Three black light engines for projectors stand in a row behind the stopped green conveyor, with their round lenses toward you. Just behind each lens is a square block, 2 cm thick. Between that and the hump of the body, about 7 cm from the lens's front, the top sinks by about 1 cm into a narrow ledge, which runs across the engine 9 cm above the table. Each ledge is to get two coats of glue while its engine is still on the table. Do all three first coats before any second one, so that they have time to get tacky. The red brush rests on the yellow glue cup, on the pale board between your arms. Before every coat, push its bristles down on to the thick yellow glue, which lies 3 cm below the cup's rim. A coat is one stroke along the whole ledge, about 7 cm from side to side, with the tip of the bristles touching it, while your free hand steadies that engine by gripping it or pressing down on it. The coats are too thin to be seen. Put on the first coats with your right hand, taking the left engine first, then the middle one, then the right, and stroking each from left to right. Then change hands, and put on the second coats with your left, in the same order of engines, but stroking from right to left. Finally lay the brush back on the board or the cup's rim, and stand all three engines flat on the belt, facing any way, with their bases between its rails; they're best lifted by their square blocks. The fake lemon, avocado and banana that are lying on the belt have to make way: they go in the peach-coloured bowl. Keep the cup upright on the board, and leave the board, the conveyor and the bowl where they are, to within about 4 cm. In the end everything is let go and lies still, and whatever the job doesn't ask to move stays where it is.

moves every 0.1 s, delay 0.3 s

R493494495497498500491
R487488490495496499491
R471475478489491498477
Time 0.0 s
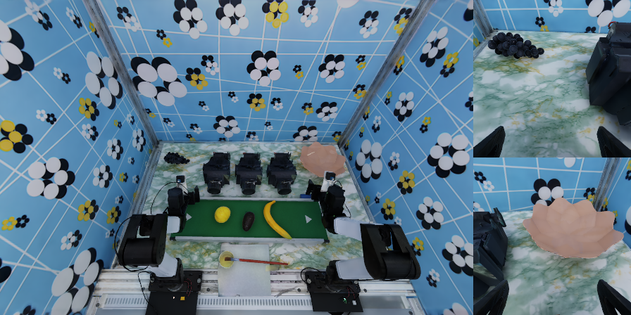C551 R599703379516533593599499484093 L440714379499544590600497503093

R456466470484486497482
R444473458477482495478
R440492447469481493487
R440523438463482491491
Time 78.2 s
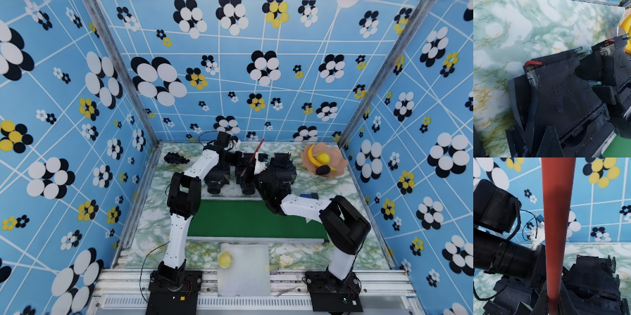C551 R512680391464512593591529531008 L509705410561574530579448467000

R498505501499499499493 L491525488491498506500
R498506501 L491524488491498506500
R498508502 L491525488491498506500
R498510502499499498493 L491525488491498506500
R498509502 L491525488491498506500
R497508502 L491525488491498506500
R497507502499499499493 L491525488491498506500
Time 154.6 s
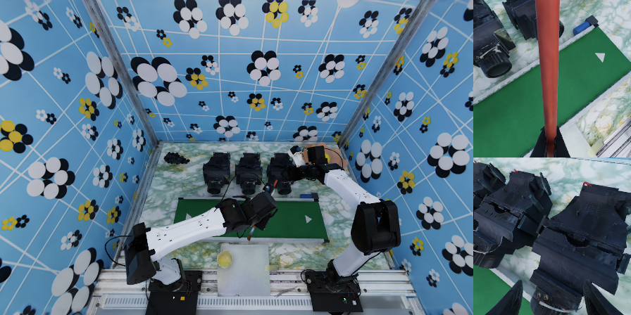C551 R557696384462578550591522535073 L524684326537584539578495437007

R515506505497521490500 L469541425473514524494
R511503514500515494500 L470551436475511526494
R506492514504509498500 L475559456480506526494
R501482514507506500500 L479559469485503525494
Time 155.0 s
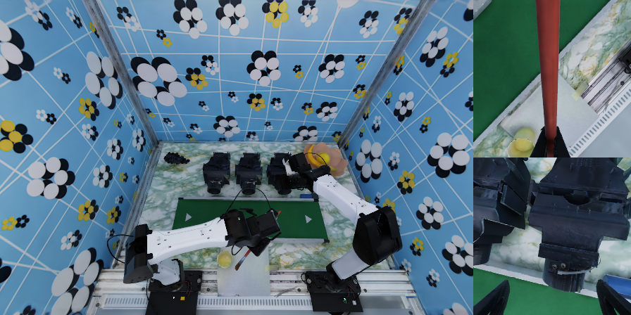C551 R557703376490589544599506510091 L518693302527596511566490425007

R499477514508504502500 L484555481490501522494
R498477514508503502500 L489552487492500519494
R498478514508503502500 L491545490494500514494
R498479513508503502500 L491537491495500511494
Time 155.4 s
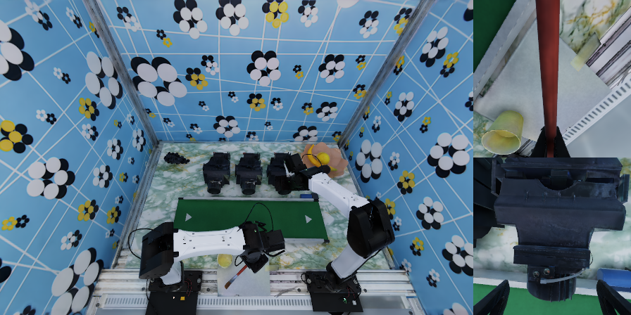C551 R559706376496591541600503505091 L514712293502600496563495423007

R498481511507502502500 L491525492497500507494
R498486508506501502500 L491518492497499506494
R498488506505500501500 L490510492497499506494
R499490504504500501500 L489505492497500506494
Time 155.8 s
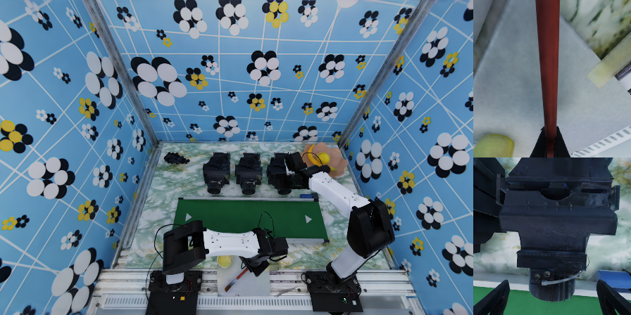C551 R559704378496590544600503503091 L514726292494600493563499423007

R499491503503500501500 L487502492497500506494
R498493502 L485500492497500507494
R499496501 L484500491497500507494
L484500491497500507494
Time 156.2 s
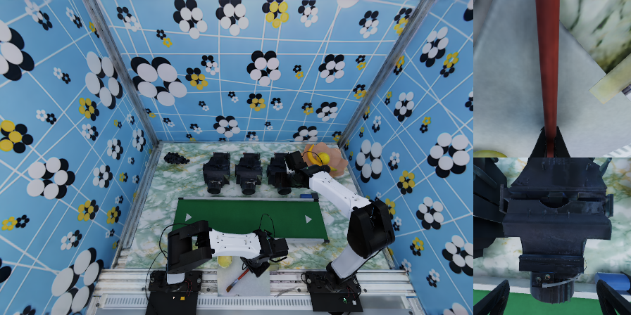C551 R559702379496589546600503502091 L516729293495600494564498423007

L485499492497500507494
L487499494497500507494
L490499496498499505494
L494499498499499503494
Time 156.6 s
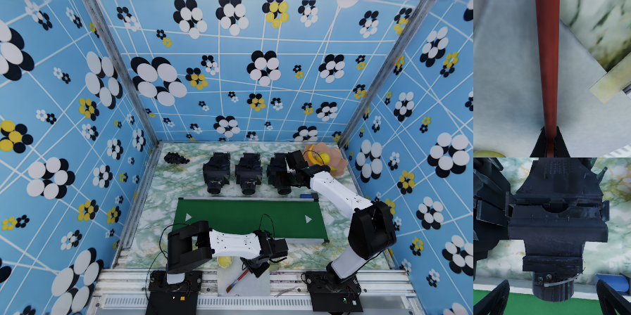C551 R559701380495588548600504502091 L514729292493599492563499423007

hold
hold
hold
L502500501
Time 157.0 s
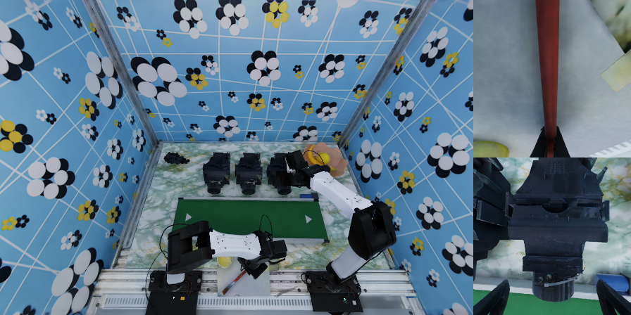C551 R559701380495588548600504502091 L511729290489599491564500423007

L502500501
L502500501
L502500501
L502500501
L502500501
L502500500
L502500501
L502500501
L502499501
L502499500
L502499500
L502499501500500499524
L502499500500500499524
L501499500500500499518
L501500500
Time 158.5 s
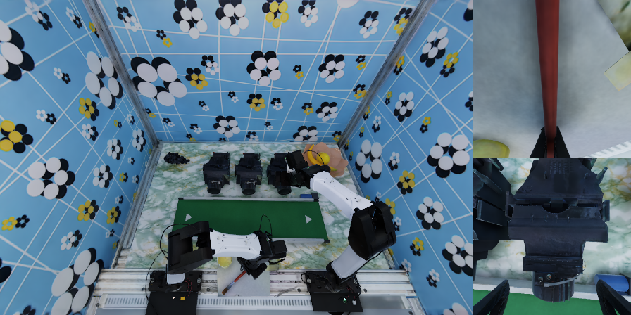C551 R559701380495588548600504502091 L511729290488599491564500423012

hold
hold
L499490500501500496500
L499480500502500492500
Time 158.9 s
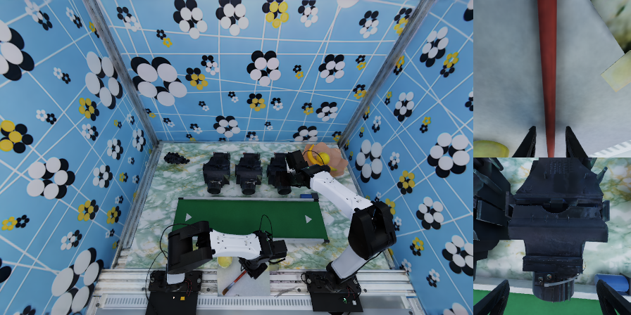C551 R559701380495588548600504502091 L512729291489599491564500423030

L499456500504500482500
L497436500505500475500
L490429515508496472506
L482432530510492474506
L469458552512486485512
L462479568512481493510
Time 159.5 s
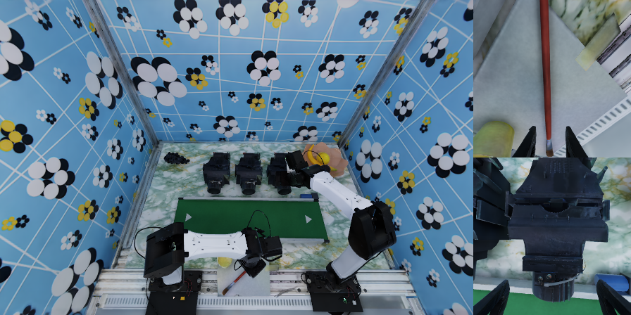C551 R559701380496588548600504502091 L513710291515599495563487423032

L459495576513480500515
L459498578513480502510
L461495578514481501514
L462492579516481499510
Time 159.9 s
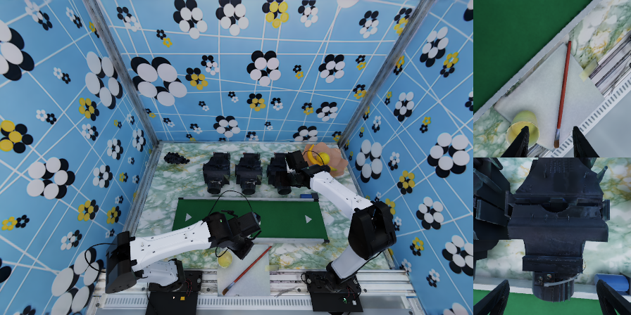C551 R559701380496588548600504502091 L504698310529595510576483437049

L465489581517482498515
L468487584518482498510
L469486587518481499515
L470482590519481499510
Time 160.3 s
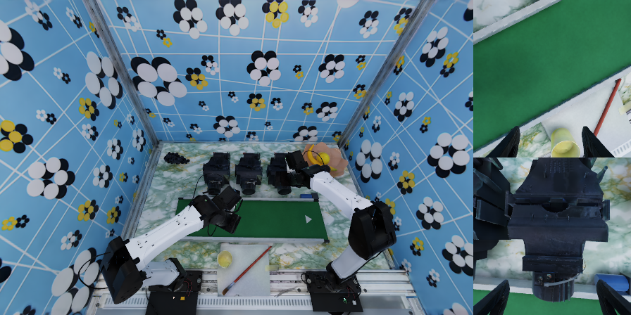C551 R559701380496588548600504502091 L490697333524594525590489458067

L470481589520481498513
L470481588520481499509
L477494574514485501508
L485505562509489502500
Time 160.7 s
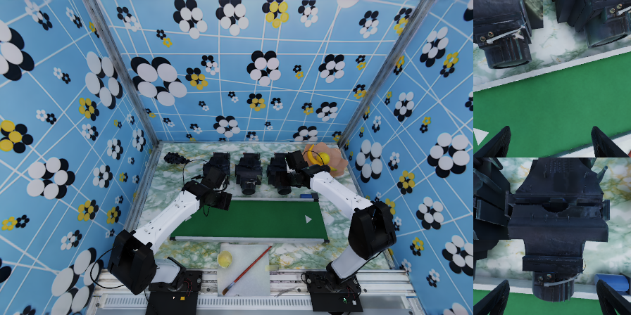C551 R559701380495588548600504502091 L479696358516591539597492479085

L492510543505493502500
L495509530504496502500
L496499521505497501500
L497492518507498501500
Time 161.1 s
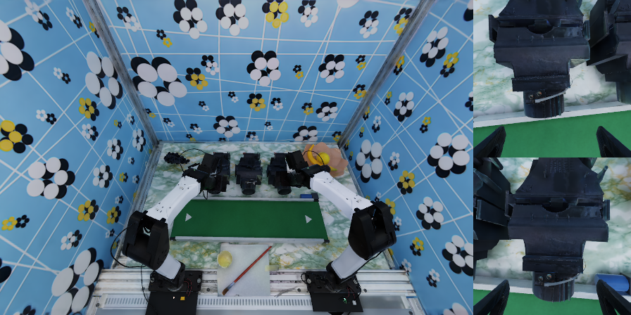C551 R559701380495588548600504502091 L474701375509590544599494491092

L496489517507498501500
L496490515507498501500
L496491514507498500500
L495492513506498500500
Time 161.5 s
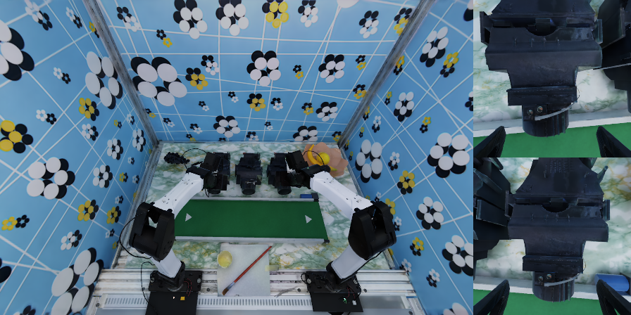C551 R559701380495588548600504502091 L475703377508590543600495491092

L496493512505498500500
L497495508504498501500
L499496505
L500499502
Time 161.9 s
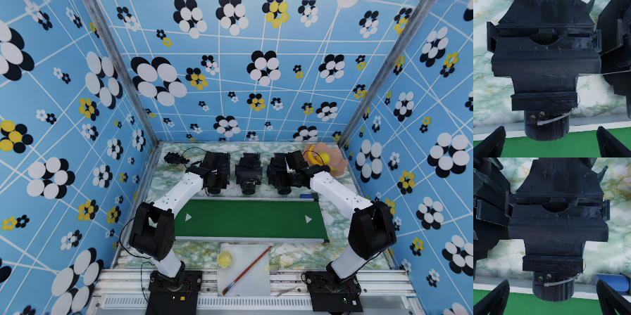C551 R559701380495588548600504502091 L474702379508589546600495493092

hold
hold
hold
hold
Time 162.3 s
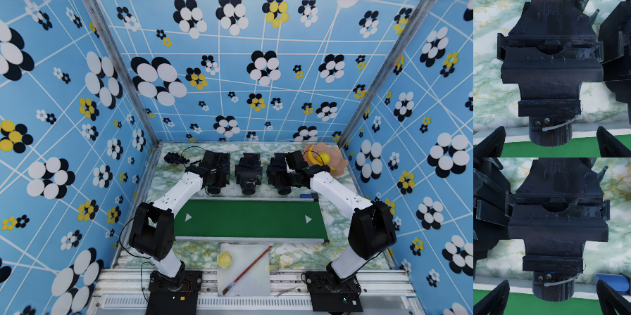C551 R559701380495588548600504502091 L473701380506587548600496494092

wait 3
R499507503499500499500 L501507502498501500500
R499514505497501499500 L501514504496500501500
R499522508495501498500 L502521507494500502500
R499530512493501497500 L502525509494500502500
R499532515493501497500 L501525510494500502500
R499528517495502498500 L500525510494499502500
R500521516496502498500 L499520510495499501500
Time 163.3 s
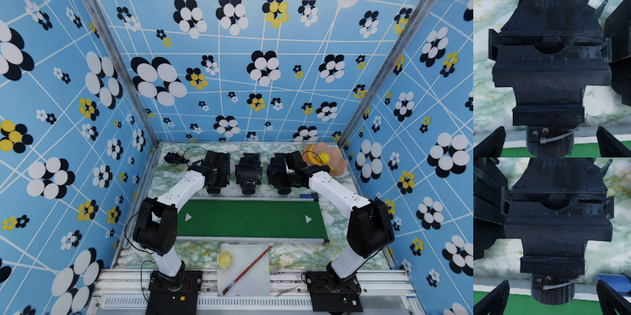C551 R559706380497590544600502502091 L474707382505590544600498494092

R501517516497502499500 L498516508496499501500
R501511514 L497509505
R502507510 L497503503
R502504507 L497501501
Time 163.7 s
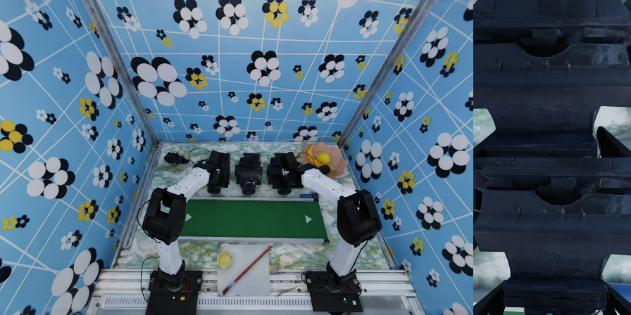C551 R557713382499593538600500502091 L475714385502592538600500494092

R502503507 L497500501
R501503507 L496501500
R502503506 L496501500
R502503504 L497501500
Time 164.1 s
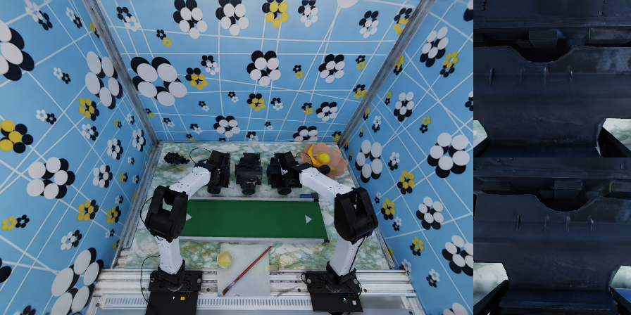C551 R557714383499593537600500502091 L475715386502593538600500494092

R502501502
hold
hold
hold
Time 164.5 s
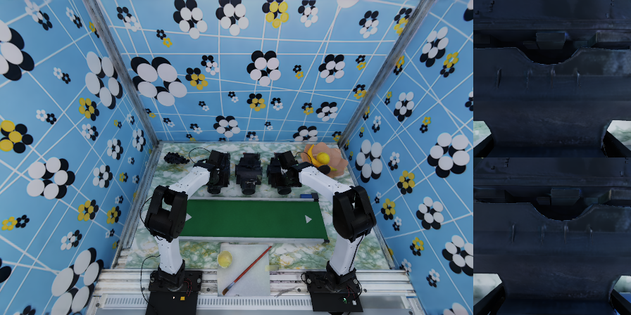C551 R558715384500593537600499501091 L474715386502593538600500495092

hold
R500501500500500500460 L500500499499500500460
R500501500500500500460 L501500499500500500460
R500501500500500500460 L501500500500500500460
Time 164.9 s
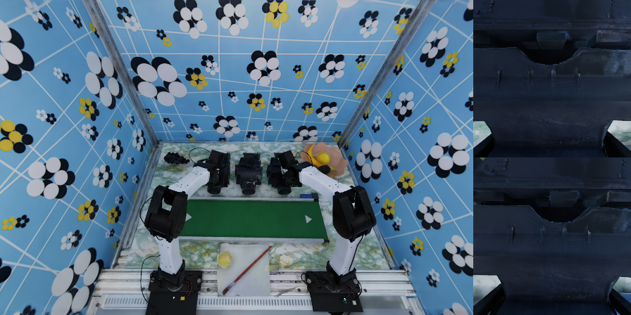C551 R558715385500593537600500501091 L474715386502593538600500495092

R499501500500500500460 L502500499500501499460
R499501500500500500460 L501500500500500499460
L502500500
L501500500
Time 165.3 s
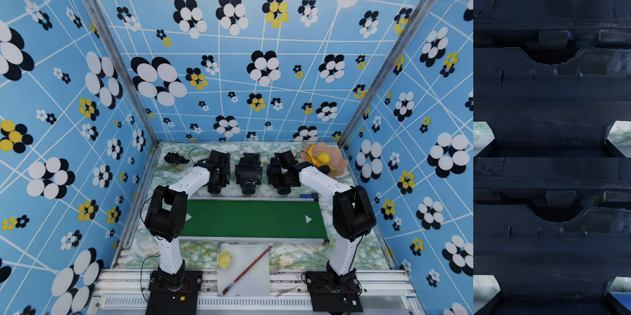C551 R558715385500593537600499501077 L474715386501593538600500495077

R499492500501500500490 L501490499501500499490
R499483500503500500490 L501481500503500499490
R500466500505500500490 L500464499505500500490
R501449499508500500490 L500447498508500499490
R501437487510501501490 L496437485511500498490
R498427477513501503490 L493429476515500497490
R494433462515501505490 L489438463518499495490
R492448449514501505490 L485455451517499495490
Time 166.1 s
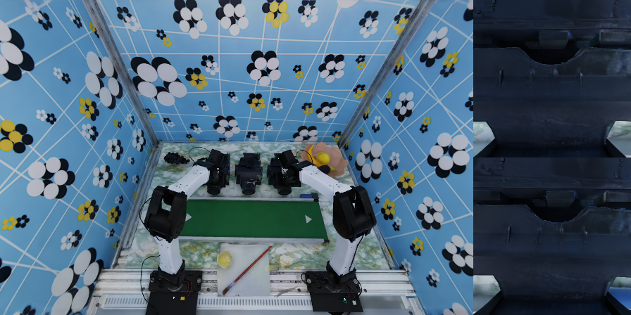C551 R559713382502594534600498501077 L473712382500594534600501495077

R493468439510502505490 L482475444514499495490
R495479439508503504490 L484483445514498495490
R496482442508505504490 L486483448515498494490
R496480444509505505490 L487480450516498493490
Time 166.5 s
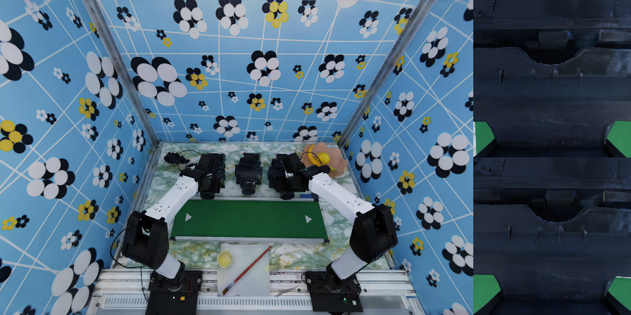C551 R555701365496592538600504503077 L466700364503591541600498496077

R497479445510506506490 L486480451516498493490
R498480445510506506490 L486483450515498493490
R499483446510507505490 L486488448513498494490
R500486447509508504490 L485491446511498494490
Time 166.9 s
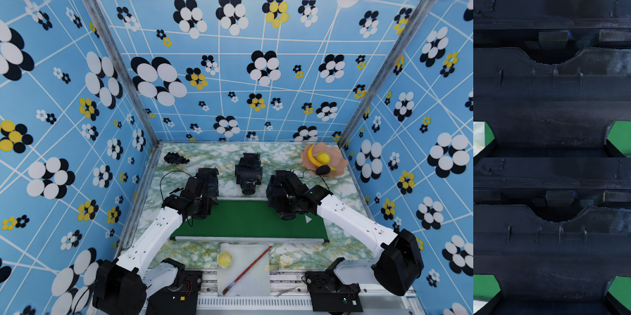C551 R552700341491593535600508504077 L459699343506588546600495496077

R503494458508509504490 L486498456509498495490
R506501468508510503490 L486505465508497497490
R509505489509511502490 L491509483507497498490
R508506503511510501490 L495511497506497499490
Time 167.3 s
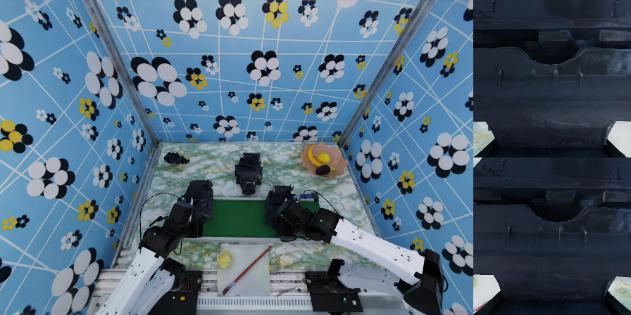C551 R548699319485593534599513507077 L455698323513583554599488495077

R506499513512508502490 L497502508508496499490
R503492517513506502490 L500493515510496498490
R502490515512504502490 L501486518512497498490
R502491514511503501490 L502485518512497498490
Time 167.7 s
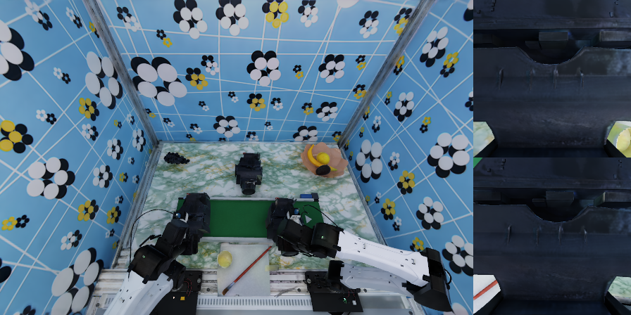C551 R550704312488594533599512500077 L452705314513586550599488495077

R502491513511503501490 L502485518512497498490
R502491513511502501490 L501485519512497498490
R502491512510502501490 L502485518512497498490
R502492512509502501490 L503486517511498498490
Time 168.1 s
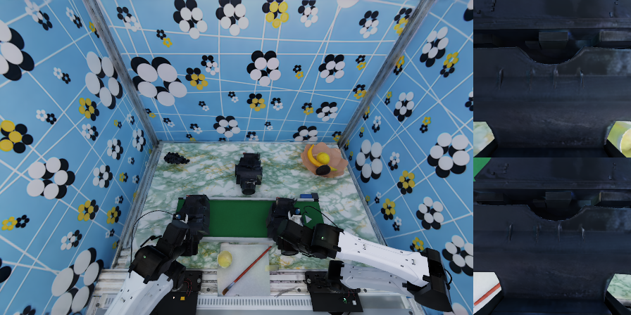C551 R550704313488593535599513499077 L452705314512586550599488496077

R502493510507502500490 L504489514509499498490
R501496507505501499490 L504492510506500498490
R501498504 L503494507504500498490
R500499502 L502497503
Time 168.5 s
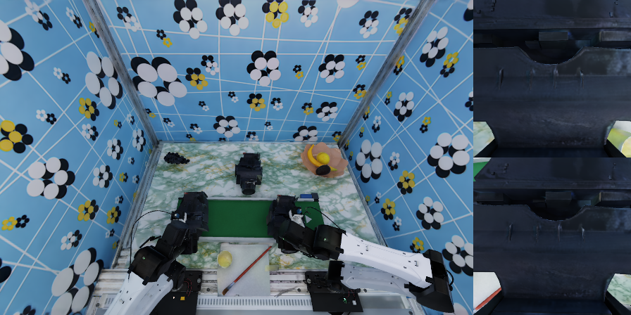C551 R550702315487590541599515498077 L452703317511582556599488497077

hold
hold
hold
hold
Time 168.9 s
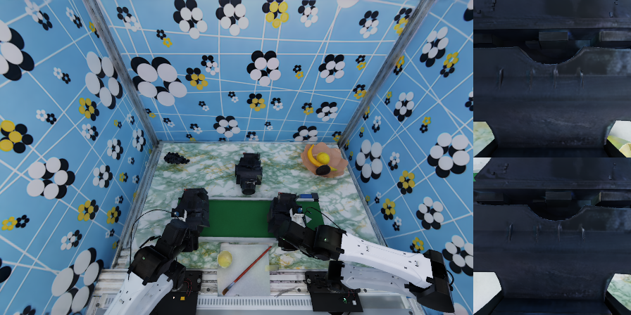C551 R550702316488589544599514498077 L452701319512580559599487497077

R500505500498500498490 L501504499496501501490
R500510499497500495490 L501508499494501503490
R500514499496500492490 L501512499490501505490
R501517499495500491490 L501513498489501505490
R501514499496500492490 L500513498489501506490
R500511499496500494490 L500511498490501505490
R501508499497500495490 L500509498491501504490
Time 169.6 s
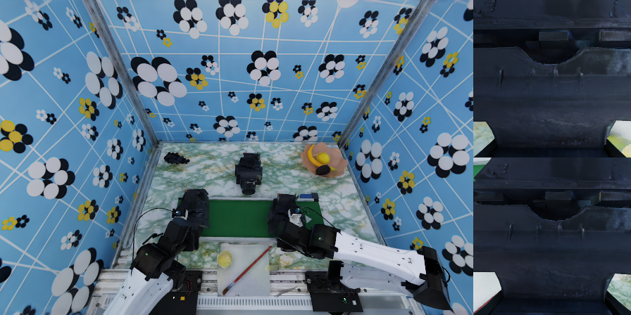C551 R550706316495591541600507498077 L452704319509584553600491498077

R501507499497500495490 L499507498492500504490
R502506498496500496490 L500505497493501503490
R502505497496500497490 L500504497494501503490
R503504496496500498516 L499503497494501503490
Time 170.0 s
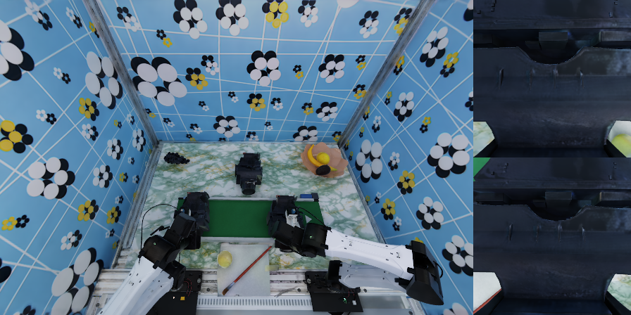C551 R550708317499592540600502498077 L452708319505589545600495499077

R502503496496500498516 L499502496494501503490
R503503496496500498514 L499501496495500502490
R505506492494500497500 L499501495496501502490
R507500490495499500500 L498501495496500501517
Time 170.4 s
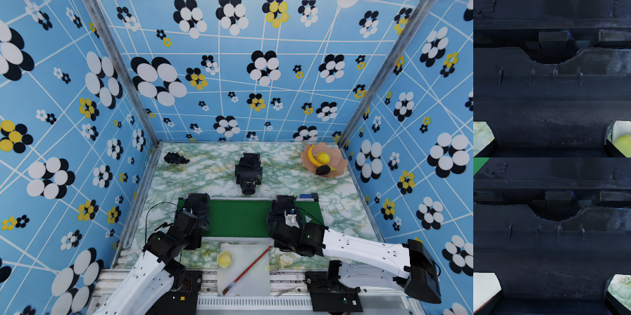C551 R549708318499591542600502497091 L453709319503591542600498499077

R506493490497499505500 L498501495497500501517
R505480491500499512500 L498501495496500501515
R504471491503499517500 L495506488493501503500
R504458491505498522500 L493505484495501502500
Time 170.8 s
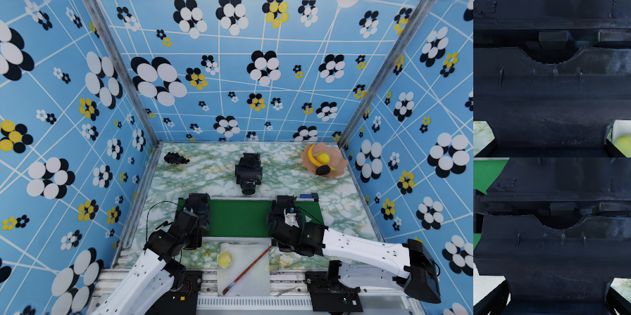C551 R549707318498590543600504497091 L454708321504590544600496499091

R504449492507498525500 L493501484499501500500
R521450500507498518500 L494492486505501497500
R537454507506498509500 L495488487509500494500
R557474514502498493500 L495487488511500493500
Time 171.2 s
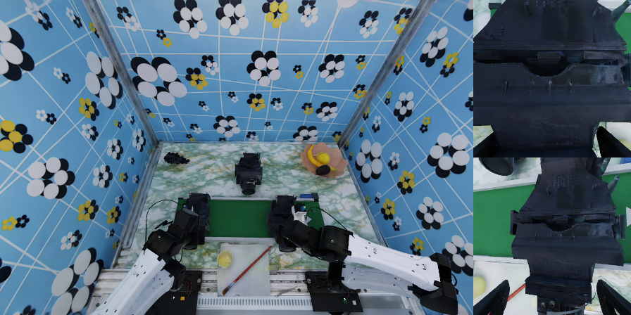C551 R550693318477582552596528499091 L454706322506588547600494498092

R566490514499495481500 L495486489512500493500
R564503511495491474500 L495478489504491496500
R558505508494487474500 L494469490496482499500
R543502507495484479500 L504462502489475502500
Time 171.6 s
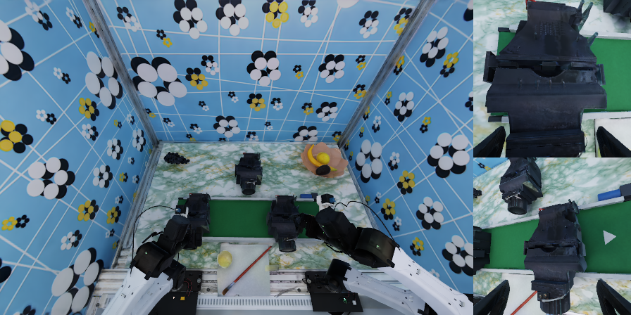C551 R569678325481575564594533490091 L454697321515576564599484496092

R532501508496483483500 L506463515486467505500
R517501507497483489500 L516486530487473507500
R508499506499484493500 L527503537491486506500
R498498504500487497500 L536513541494497503500
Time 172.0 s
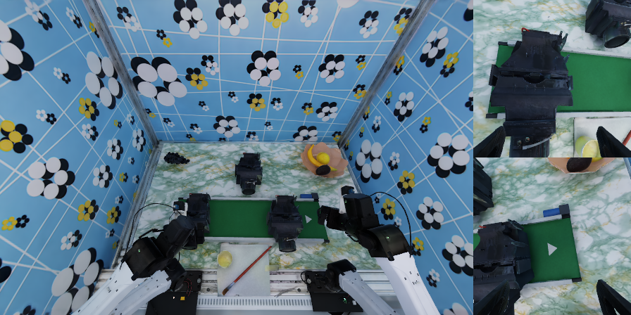C551 R591679329504581559599506485091 L460683323510578562598482507092

R492497504502489501500 L544511546497504501500
R490496504502492503500 L552506550498508498500
R490496504502494504500 L556507550497511498500
R490496503502495504500 L557508550496513499500
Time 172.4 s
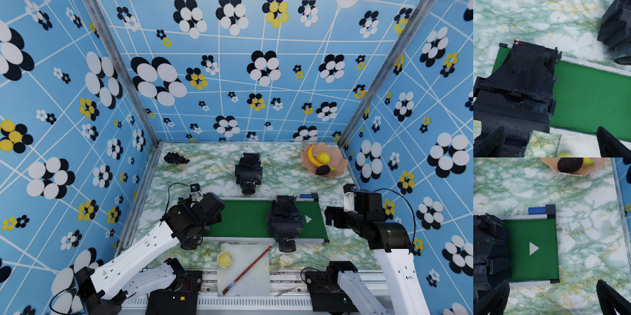C551 R595679330507582557600496493091 L472685337497584555598491519092

R491497503502496504500 L557509549496513499500
R492497503502497504500 L556510547496514499500
R495497503502498503500 L555511546495514500500
R497498502 L550513543494513501500
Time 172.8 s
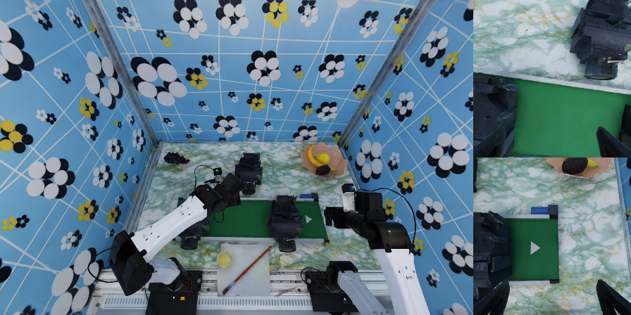C551 R594679330504582557600497497091 L492687356504584554599490509092

R498498502 L546516541493512502500
L530525530492509504500
L516533520490506505500
L501534507489503506500
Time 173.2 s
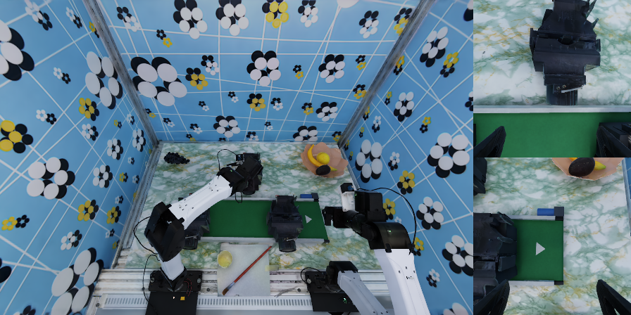C551 R593679330501581558600500499091 L512689373511584553599488498092

L495530501490501506500
L493520496491501505500
L492512493493501504500
L492509492493501503500
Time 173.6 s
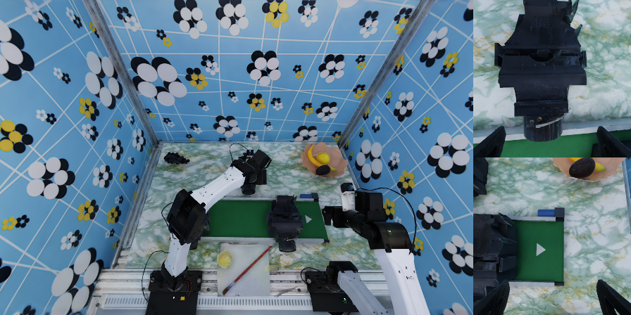C551 R593679331501581559600500499091 L517697381511587549599491495092

L491509491493501503500
L491510491493501503500
L491509491493501503500
L492508492494500503500
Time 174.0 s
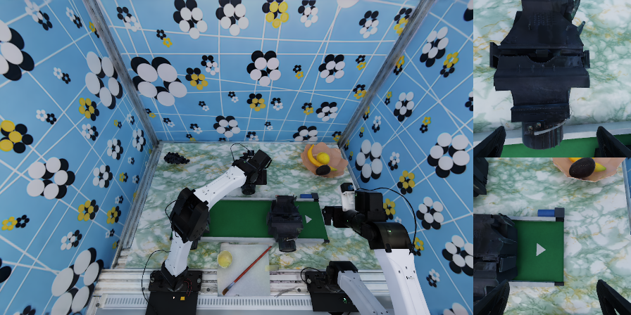C551 R593679331501581559600500499091 L518698381510587548599491494092

L494507493496500502500
L497505495
L499503498
L499503498
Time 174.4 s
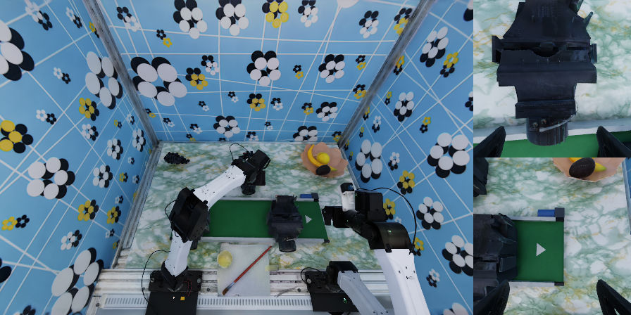C551 R593679331501581559600500499091 L516700379509589544600493494092

L499503499
L499502499
L499502499
L499502499
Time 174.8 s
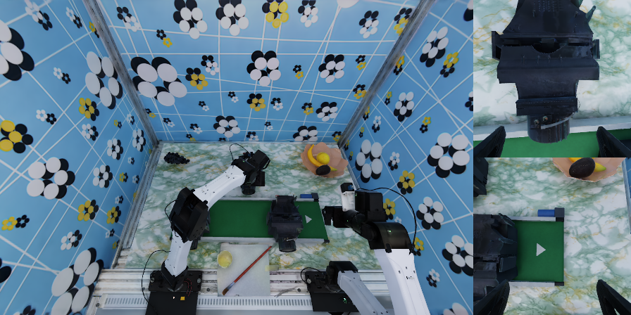C551 R593679331501581559600500499091 L516700379509590543600493494092

L499502499
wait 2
L501497502
L501497502
L501497502
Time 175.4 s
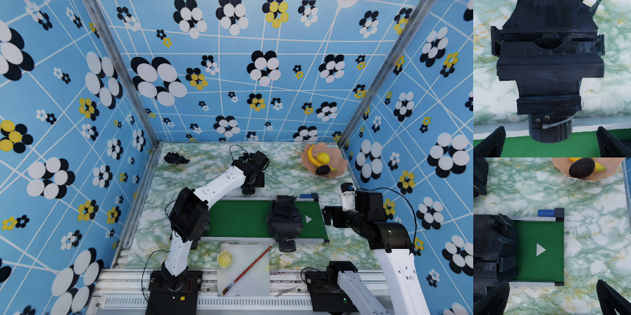C551 R593679331501581559600500499091 L515701378508590542600494494092

L501497502
L501497501
L501498501
L501498501
L501505504499499501500
L501511507498499502500
L501519510497498503500
L500526512496498504500
L498530512496498505500
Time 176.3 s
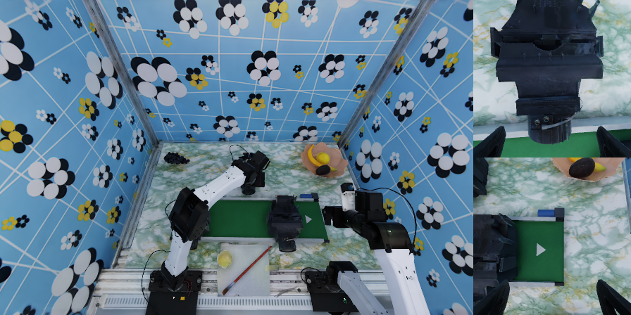C551 R593678331501581559600500499091 L516701379508590543600494494092

L498529512496498504500
L499523511497498503500
L500517511498498503500
L501510509
